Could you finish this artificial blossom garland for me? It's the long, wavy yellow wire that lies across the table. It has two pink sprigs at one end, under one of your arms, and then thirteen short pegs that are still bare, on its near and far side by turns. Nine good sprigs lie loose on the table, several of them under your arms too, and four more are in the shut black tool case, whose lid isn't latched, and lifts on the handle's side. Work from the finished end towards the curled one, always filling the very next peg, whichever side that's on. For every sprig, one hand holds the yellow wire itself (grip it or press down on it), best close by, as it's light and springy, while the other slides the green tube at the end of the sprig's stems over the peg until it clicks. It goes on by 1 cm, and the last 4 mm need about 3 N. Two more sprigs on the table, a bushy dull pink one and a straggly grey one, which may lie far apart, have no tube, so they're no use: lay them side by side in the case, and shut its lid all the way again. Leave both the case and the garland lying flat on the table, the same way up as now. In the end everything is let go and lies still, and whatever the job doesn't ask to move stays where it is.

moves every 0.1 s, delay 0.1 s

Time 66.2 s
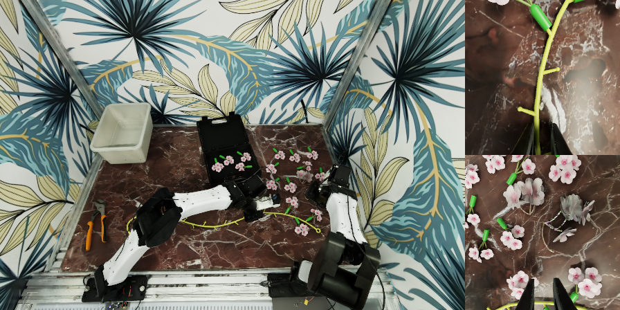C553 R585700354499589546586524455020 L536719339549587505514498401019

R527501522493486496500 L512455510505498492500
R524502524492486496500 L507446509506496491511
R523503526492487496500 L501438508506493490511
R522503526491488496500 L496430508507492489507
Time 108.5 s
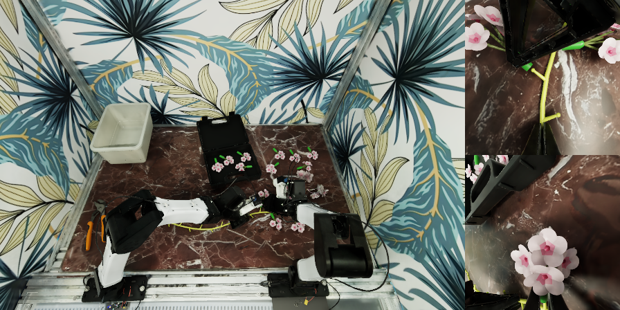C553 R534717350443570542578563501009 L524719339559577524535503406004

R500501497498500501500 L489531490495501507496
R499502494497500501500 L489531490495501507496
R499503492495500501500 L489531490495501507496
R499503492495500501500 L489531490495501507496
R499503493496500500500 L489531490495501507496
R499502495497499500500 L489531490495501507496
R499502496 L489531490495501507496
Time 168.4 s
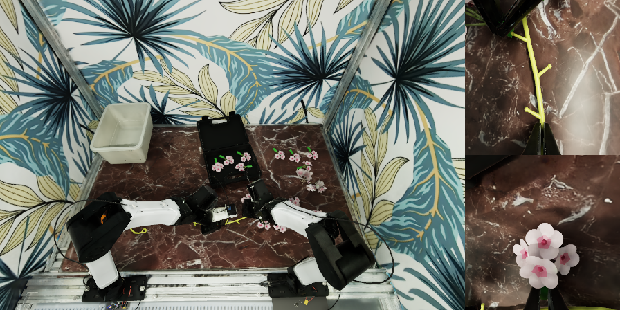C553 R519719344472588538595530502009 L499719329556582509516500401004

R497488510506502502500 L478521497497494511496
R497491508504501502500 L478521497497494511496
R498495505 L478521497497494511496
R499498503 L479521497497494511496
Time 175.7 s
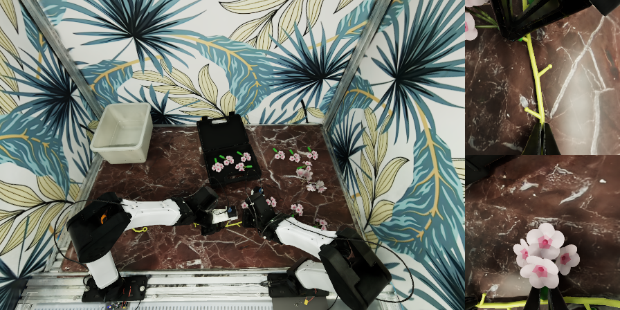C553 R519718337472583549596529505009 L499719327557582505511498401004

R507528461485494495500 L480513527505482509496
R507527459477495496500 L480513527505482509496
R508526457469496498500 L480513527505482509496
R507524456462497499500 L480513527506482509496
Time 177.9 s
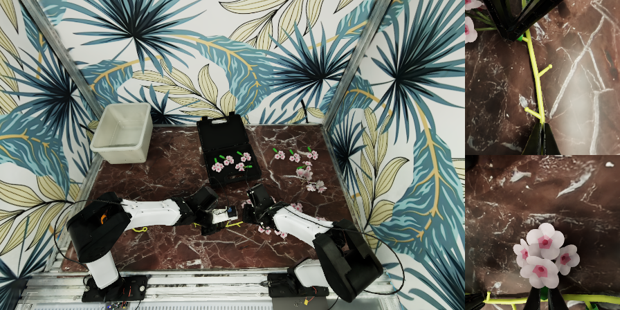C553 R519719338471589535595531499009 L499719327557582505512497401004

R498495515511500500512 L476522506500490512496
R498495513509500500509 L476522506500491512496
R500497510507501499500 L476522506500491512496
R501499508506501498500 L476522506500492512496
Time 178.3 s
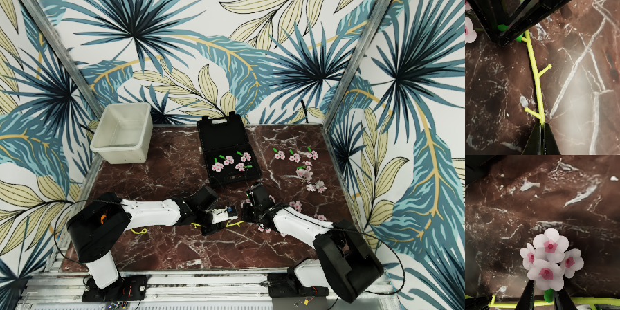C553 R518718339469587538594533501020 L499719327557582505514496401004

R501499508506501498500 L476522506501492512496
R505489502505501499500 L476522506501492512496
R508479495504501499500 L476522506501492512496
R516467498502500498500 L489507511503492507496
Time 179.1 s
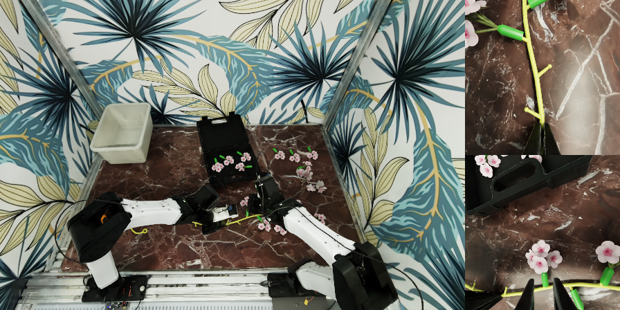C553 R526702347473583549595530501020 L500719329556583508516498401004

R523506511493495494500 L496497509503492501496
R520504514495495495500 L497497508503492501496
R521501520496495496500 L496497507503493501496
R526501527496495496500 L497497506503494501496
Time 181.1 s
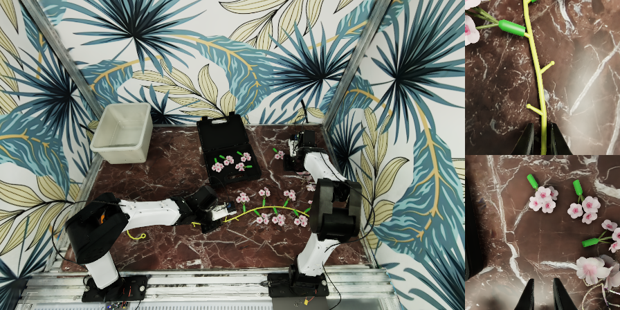C553 R566702388492589545600506506020 L497719331551585515525502403019

R524508518496499498500 L505481500501502497500
R525508517495499497500 L507477502501501497500
R525509518495499497500 L507474504501501496500
R530508526495499496500 L508470504501501496500
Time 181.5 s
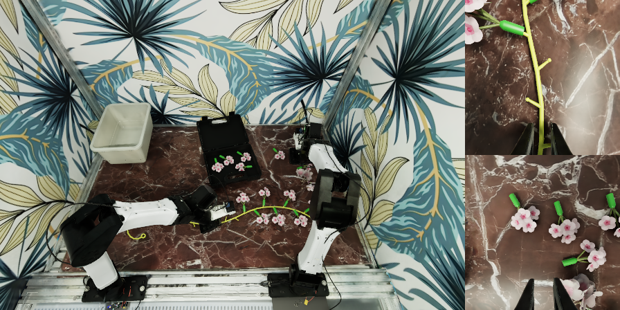C553 R573702396495589545600502507020 L496717331550585514525501403019

R525510517495499497500 L508473504501501496500
R526512514494499497500 L502478502501504496511
R526512515494499497500 L495482501501507497511
R531511524495499497500 L490484500500509497506
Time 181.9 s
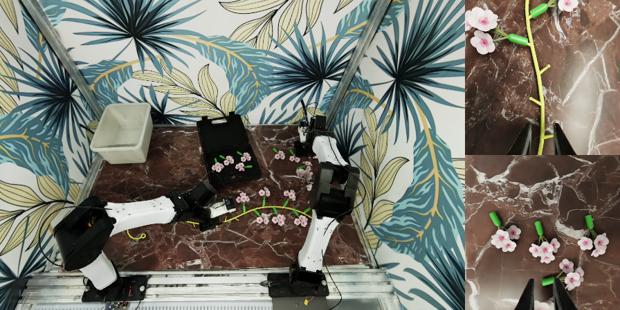C553 R581701405498589546600498508020 L496711331551585514524502403026

R525512515495500498500 L492486500500508497500
R525517513494500498500 L486492497500511497519
R524519512493499498500 L481498494500514498519
R525519518494499498500 L477501493499515498510
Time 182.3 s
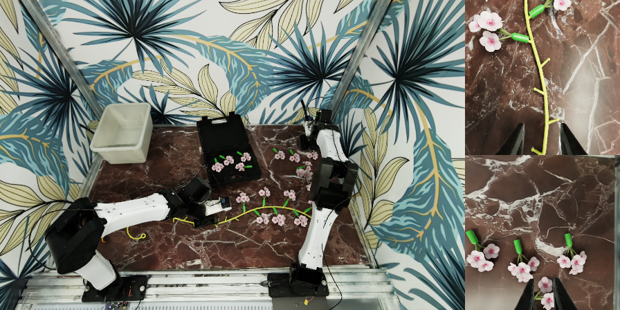C553 R589701414502588547599493508020 L491708331553584511518502402042

R524521513494500498500 L480500493499514498500
R519525505493500499500 L488502493499513497508
R514526502493500500500 L493504493500511497508
R511525501494500500500 L496506494499509497505
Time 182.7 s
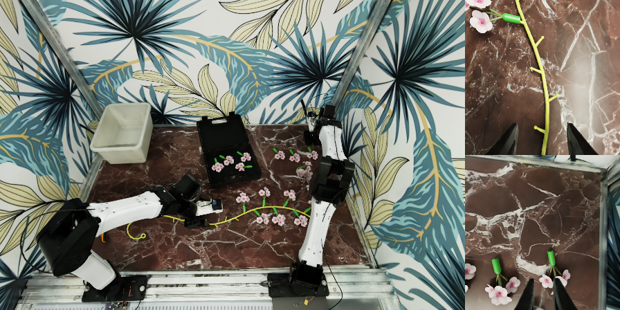C553 R595703421505588547599489509020 L484710330553585506508502400052

R510524500494500501500 L497505495499507497500
R509522498495501501500 L499504497499505497500
R509521499495501501500 L499505497499504497500
R509521499495501501500 L500505498499504497500
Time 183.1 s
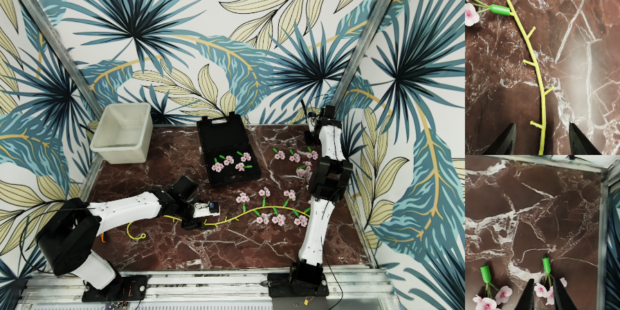C553 R598706423506589546599488510020 L482712329553585503502502400054

R509521500496501501500 L501505499499504496500
R508522498495501501500 L502504500500504496500
R506520495495501502500 L503503500500503496500
R505517495495501502500 L504502500499502497500
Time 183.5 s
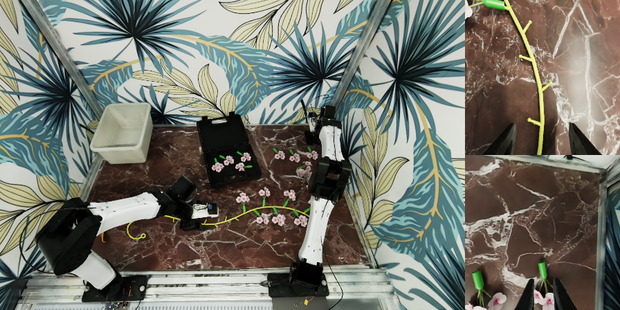C553 R599707425507588546599487510020 L481713328553585502500502400054

R504516494495501502500 L505501501499502497500
R503516495496501502500 L505501501499502497500
R503517494495501502500 L505500501499502497500
R502516494496501502500 L504501501499501497500
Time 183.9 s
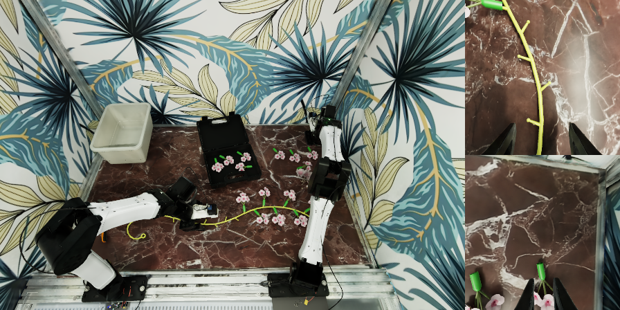C553 R600709425507589545599487510020 L481713328554584501499502400054

R501512495497500502500 L503501501
R500504498 L502501501
hold
R498500500
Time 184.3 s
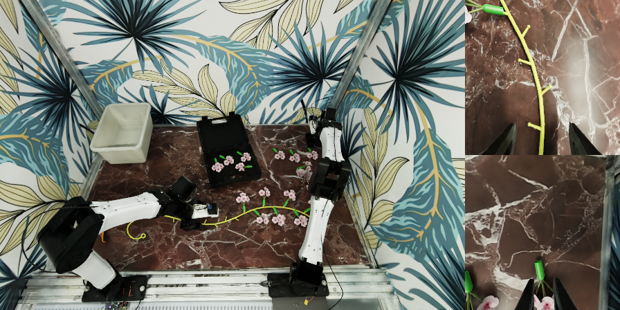C553 R601711423507590543599488509020 L482713328556583500499501400055

R498500501
R498500501
hold
hold
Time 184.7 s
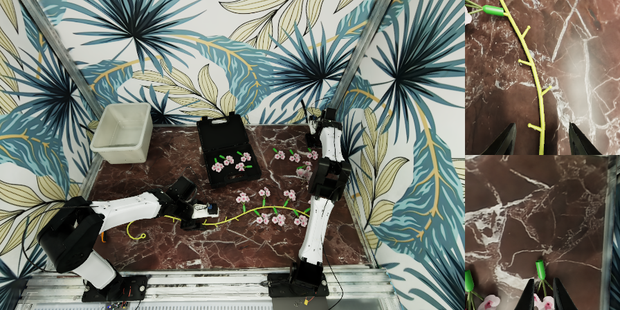C553 R600712423506590543599489510020 L482713329556583500499501400055

hold
hold
R500501500499500495500 L505503499500502501500
R500502500498499491500 L511505499500504501500
R501503499497499487505 L517507500500505501500
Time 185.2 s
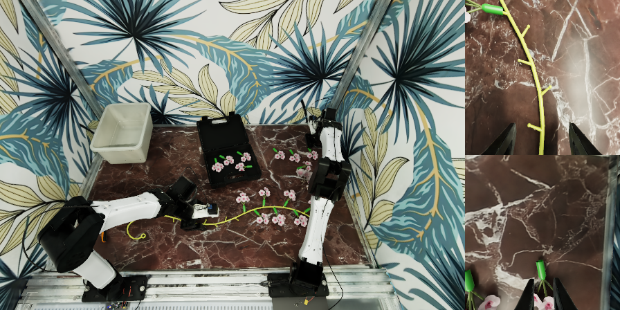C553 R601713423507591542599488510020 L482715328555584499498500400055

R501500500498498484505 L523505502501506499500
R500498502499497482500 L521504504503505498500
R502493504500497481500 L516506504503504497500
R505486506503498484500 L510503503503502497500
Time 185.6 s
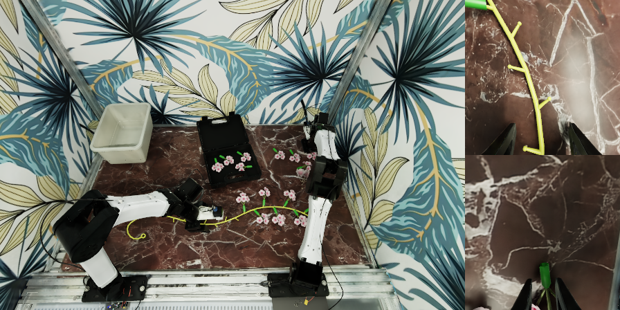C553 R599720421517592535596477515025 L486719328554584496494499400055

R507485507505500488500 L508500502502502498500
R506488505504501492500 L505499500
R506490504504501494500 L504499499
R504493502503501496500 L503499499
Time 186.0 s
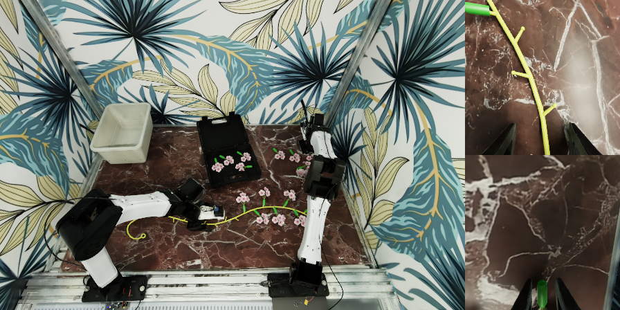C553 R600720422522590538594470516025 L487719329556583497493501400055

R503496501502501497500 L503499499
R502499500501501497500 L503499499
R502501499 L503499499
R501501498 L502499499
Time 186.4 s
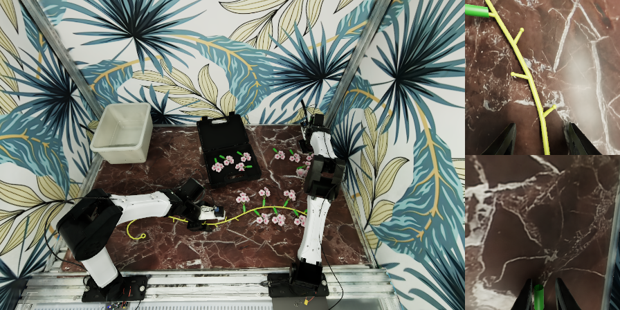C553 R601720424524588541594468515025 L488719329556583497492501400055

R501502496
R500501495
R500502495
R500501494
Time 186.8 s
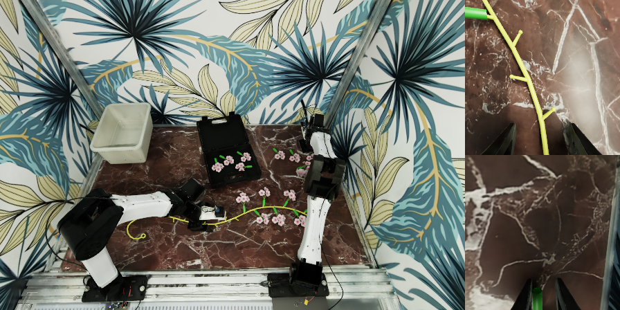C553 R601720424524588542593468514025 L488719329556583496492501400055

R500502494
R500502494
R500502494
R500502494
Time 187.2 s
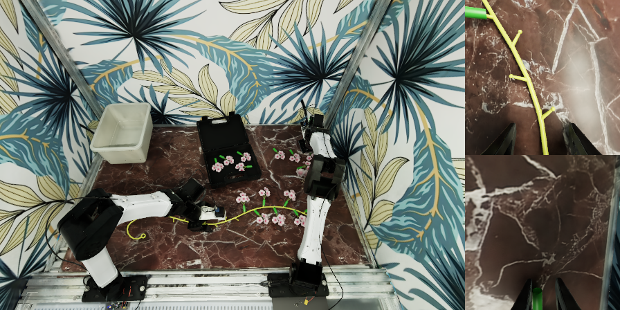C553 R601720424525587542593466514025 L488719329555583496492501400055

R500502494
R500502495
R500502495
R500502495
R499497494
R498494492498501502500
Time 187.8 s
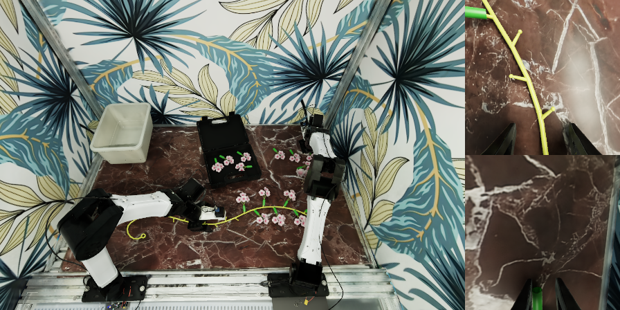C553 R601720424526587541593466514025 L488719329555583496492501400055

R498494492497501503500
R498495494498502504500
R497496496498503505500
R497496498499503506500
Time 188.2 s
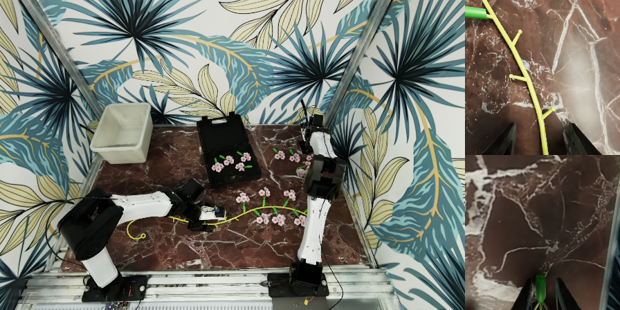C553 R601720420525590536593468515025 L488719329555583496492501400055

R497496499499503506500
R498496504501504506500
R499496507503504506500
R500497509504504506500
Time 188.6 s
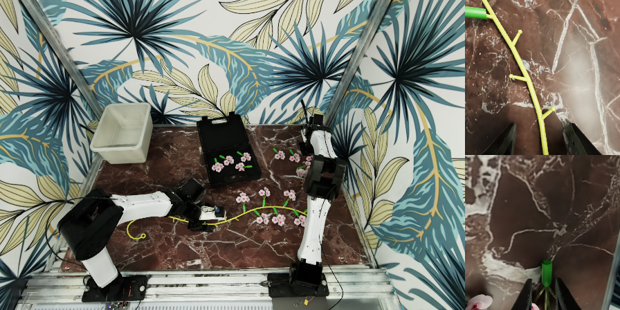C553 R599719416523593529595472515025 L488719329555583496492501400055

R501500511505504505500
R502503513506503504500
R502502515507502503500
R502501516507502502500
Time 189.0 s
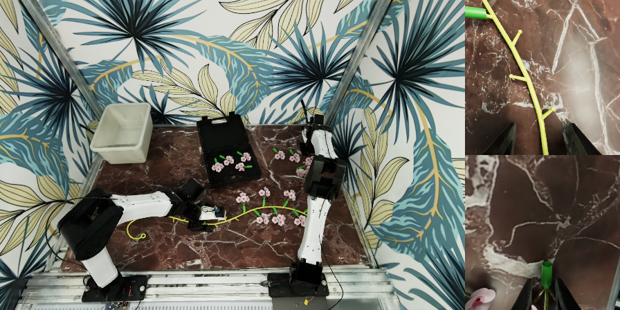C553 R599720414521594526596475513025 L488719329555583496492501400055

R502501516507501502500
R502501516507501502500
R502501516507501502500
R502501516507501502500
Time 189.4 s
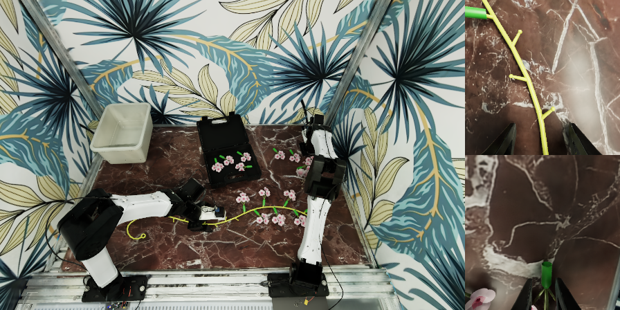C553 R599720414521594526596476512025 L488719329555583496492501400055

R502501516506501502500
R502501513505500501500
R501501508503500501500
R500501502
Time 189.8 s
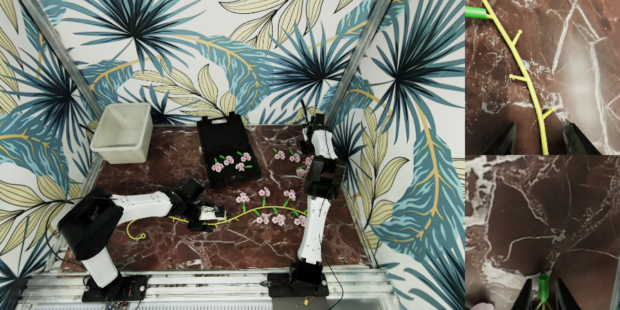C553 R599720418519593531597477510025 L488719329555583496492501400055

hold
hold
hold
hold
R500501499500500499482
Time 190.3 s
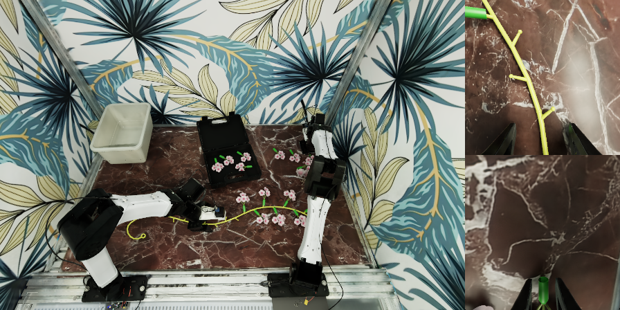C553 R599720418519593532597477510025 L488719329555583496492501400055

R500501499500500499482
R500500499500500500491
hold
hold
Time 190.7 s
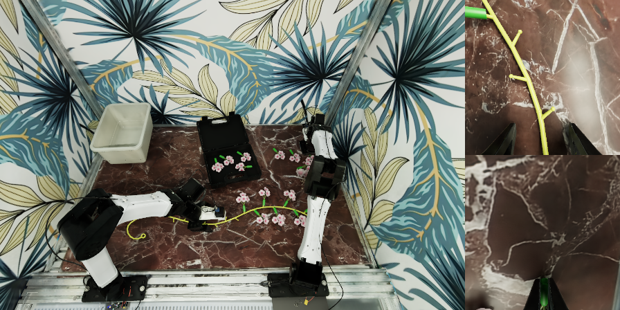C553 R599721419519593532597477510009 L488719329555583496492501400055

hold
R500486498 L500500500500500500485
R500473498 L501500500500500500485
R496459494504499498500 L501500500500500500477
R493448493510498497500 L501500500500500500485
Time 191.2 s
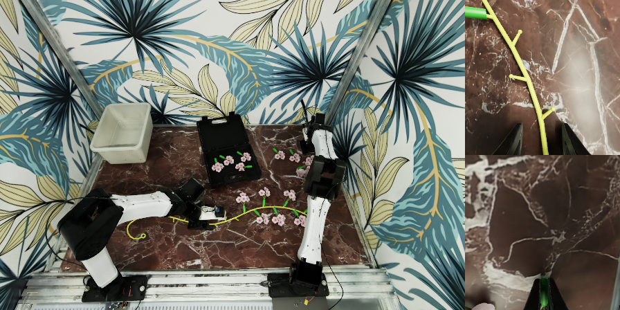C553 R599719418519593531597477510009 L488719329555583496492501400034

R490440490513497496500 L500501499500500500491
R485433492515495497500 L500501499500500500491
R480433494515493499500 L500501499500500500491
R472446487511491501500 L500501499500500500495
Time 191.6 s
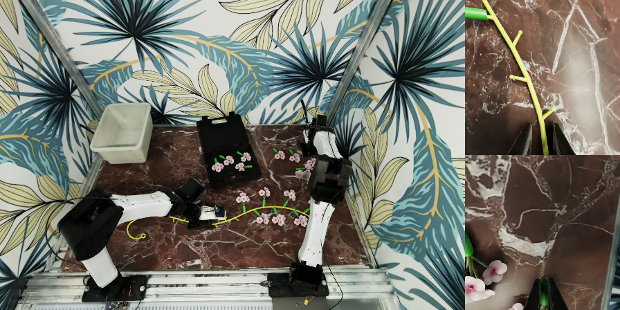C553 R596711409518592534597477511009 L488719329555583496492501400018

R474461491508491501500
R471471487504490502500 L498501500500494500495
R470474484503490503500 L497501500500489500495
R466474476501489504500 L494501500500485500500
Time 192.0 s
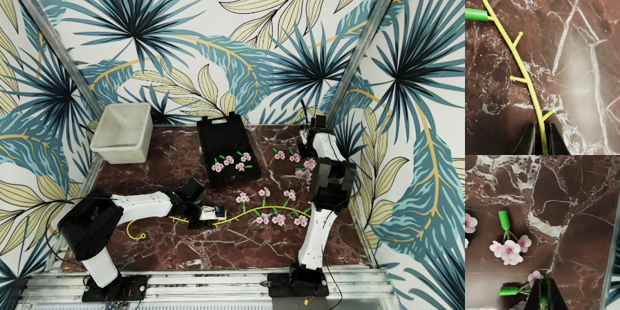C553 R590708403513593535597480516009 L488719329556583497494501400015

R472470483502491503500 L494501501501487501500
R471469483502491503500 L495501504501491500500
R469473479500490504500 L497501505502494500500
R464478469497489505500 L496503503501496501500
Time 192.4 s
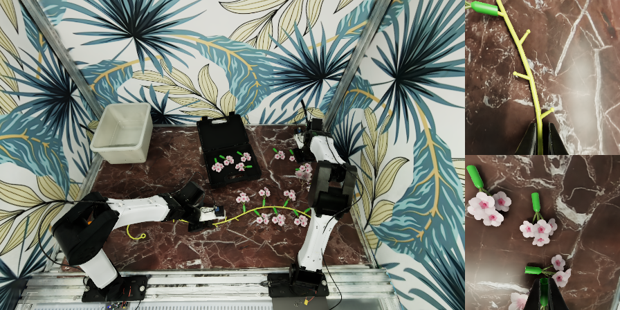C553 R582707396507594532596485524009 L488719328556583502503500400014

R470478475499491504500 L495503502501497501500
R470477475499491504500 L495504501
R469477473498491504500 L496504501
R465479468497490505500 L498504501
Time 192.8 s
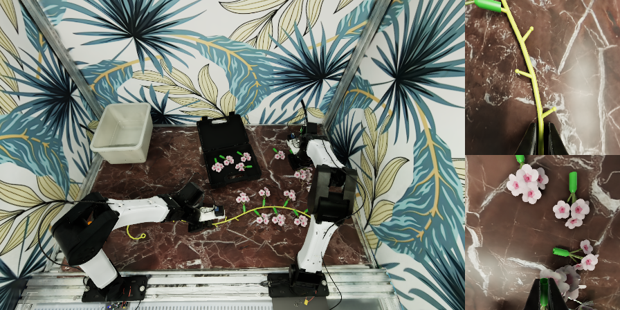C553 R574707387501596527594491531009 L488719329556583503505501400014

R470479474498491504500 L498504501
R470480473497491504500 L497504501
R469480472497492505500 L497504501
R465482465495491505500 L497504500
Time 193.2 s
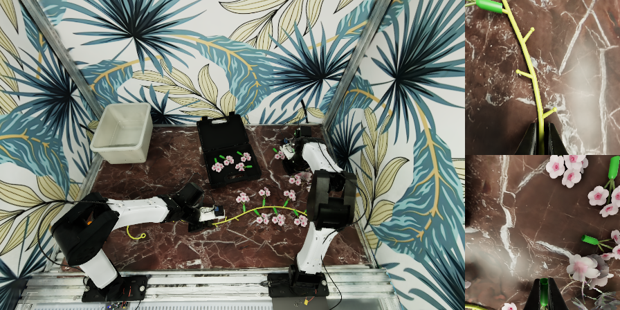C553 R565706378495598520592497539009 L488719329556582504506501400014

R471482471497492505500 L497504500
R471481471497492505500 L497504500500500502486
R470483469496492505500 L497504500500500502486
R465484464494491505500 L497504499
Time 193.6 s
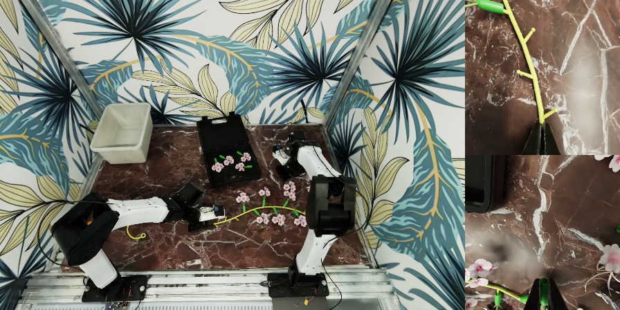C553 R557705369490599513589503545009 L488719329557582505506502400004

R470483470496493505500 L497504499
R471483470496494505500 L497504498
R471484467495494505500 L498504498
R466485462493493505500 L497504499
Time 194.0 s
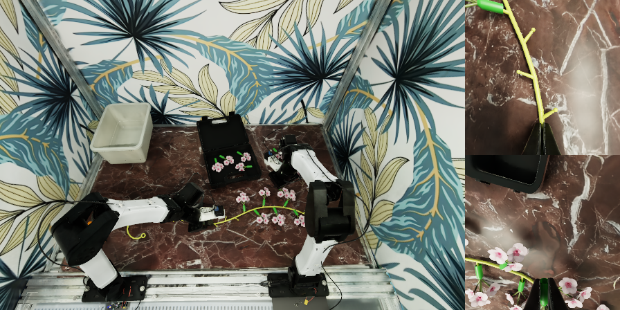C553 R548705360486599506585509551009 L488719329556582505506502400004

R472485469495495505500 L497504499
R472485468494495505500 L495505498499500502496
R472485466494496505500 L494506496498500503496
R467485461493494505500 L492508494497500504496
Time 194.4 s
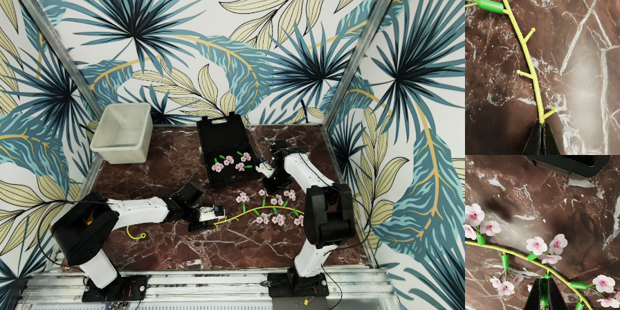C553 R540705352483599498582515556009 L488719329557582505506502400004

R473485467494495505500 L492508494497500505496
R474485467494496505500 L489511492496500506496
R473487466493496505500 L486514490495499508496
R467488460492495505500 L483518488495499509496
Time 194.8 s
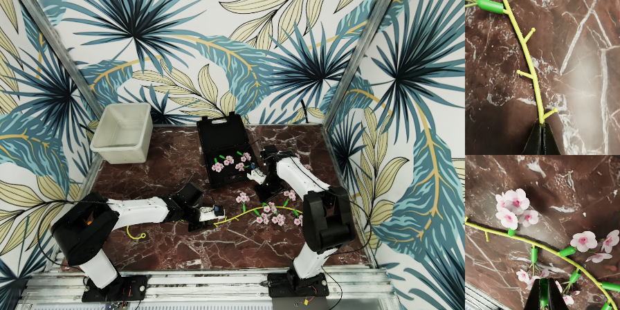C553 R533704344481598491578521559009 L488719329556582505506502400004

R473487466493496505500 L483518488495499509496
R477495469494497504500 L483518489495499509496
R478503470494498504500 L483518490495499509496
R476509469495497504500 L483518490495499509496
